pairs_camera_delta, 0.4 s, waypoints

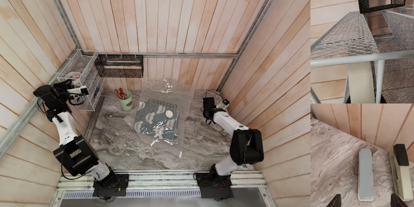R 449 71 891, 71 4 70, 51 66 -55, 59. L -485 -122 723, -6 -74 67, -12 67 74, 23. Camera 881, 1 -63 -78

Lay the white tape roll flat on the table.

R: position x=+1 y=-4 z=-14 rotation rx=+1.5 ry=+1.2 rz=-0.4 grip=+1 | L: position x=-3 y=+19 z=-16 rotation rx=-0.9 ry=-0.7 rz=-1.0 grip=-1
